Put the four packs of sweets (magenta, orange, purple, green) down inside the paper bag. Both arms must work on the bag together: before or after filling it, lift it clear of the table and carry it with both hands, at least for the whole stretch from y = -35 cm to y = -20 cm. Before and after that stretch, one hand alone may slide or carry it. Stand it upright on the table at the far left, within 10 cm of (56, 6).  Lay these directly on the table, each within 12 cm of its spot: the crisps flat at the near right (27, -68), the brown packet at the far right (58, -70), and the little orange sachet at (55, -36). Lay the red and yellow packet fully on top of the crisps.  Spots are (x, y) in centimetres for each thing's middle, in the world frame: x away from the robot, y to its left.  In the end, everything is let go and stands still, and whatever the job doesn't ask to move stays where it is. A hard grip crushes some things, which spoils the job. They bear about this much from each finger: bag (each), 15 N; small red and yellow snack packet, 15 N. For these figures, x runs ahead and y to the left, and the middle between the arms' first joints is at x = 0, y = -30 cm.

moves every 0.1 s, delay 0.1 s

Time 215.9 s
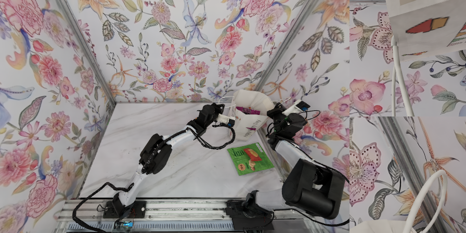C550 R642621377537494593585542469004 L573632387572503569498600498004

hold
hold
R499492500 L500486500
R499485500 L500471500
R499479500 L500456500
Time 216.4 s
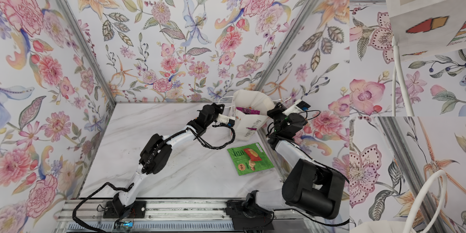C550 R642620377537493593585542469004 L573632387572503569497600498004

R499484499 L500456499
R495481498 L496447499
R493476497497499502500 L493440499
R488472497498498502500 L484435500
R484469496499498501500 L476435500502497497500
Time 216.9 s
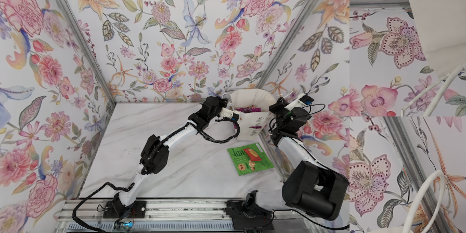C550 R641612379535492593586542471004 L575619387574506567495600496004

R475476496500497501500 L465449501502496497500
R469483498500495501500 L455452501502494497500
R461490499500493501500 L443445500504493495500
R470494499500494501500 L451437499507494492500
R482495497500496500500 L463434499509495490500
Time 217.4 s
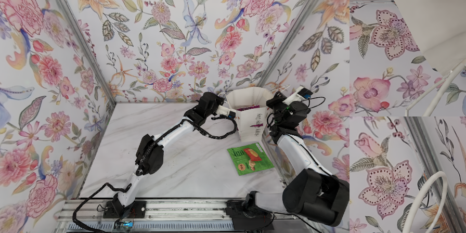C550 R631604381531491595587542475004 L567619387572515568489599490004

R478495496501496500500 L462438498510495490500
R480495495502497500500 L467451497508496492500
R469494496503495500500 L456458497507495493500
R462496497503494500500 L449450498509494492500
R459498497504493500500 L443446498510493491500
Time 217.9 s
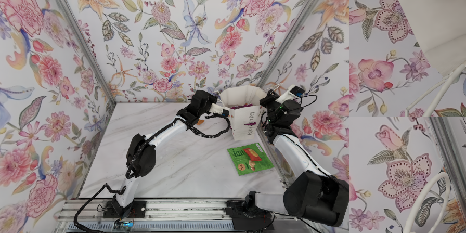C550 R622603383526490596589542480004 L557617387569516570489599489004

R471498495503495500500 L455439499511494490500
R472497495504495500500 L455437497512495489500
R466494495505494499500 L452444496511495490500
R458493496507493499500 L444454495509494492500
R469495495505495499500 L456453496509495492500
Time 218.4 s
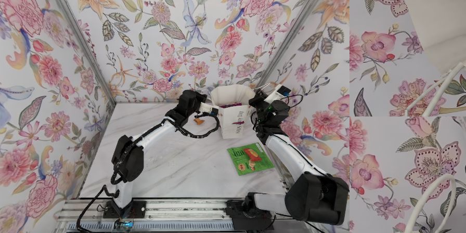C550 R608603384518487598590542489004 L542615388566514574491599489004

R470497496505495500500 L455448496511495491500
R467499498504495500500 L452448496512495491500
R459500500505494500500 L444453495510494492500
R469503500503495500500 L457453495510495493500
R470507503502495499500 L457451494511495493500
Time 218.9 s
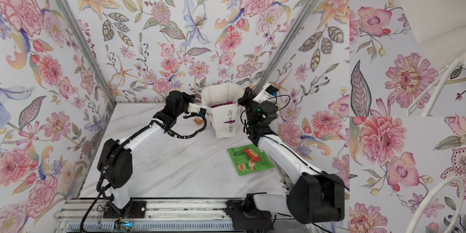C550 R592600385510481598591543499004 L527614388562514577492599488004

R467508504501494499500 L454453494511495493500
R460507504503493499500 L445460493510494494500
R470506503502495500500 L458458494510496494500
R470504503502495500500 L458455493511496494500
R467501503503494500500 L456455493511495494500
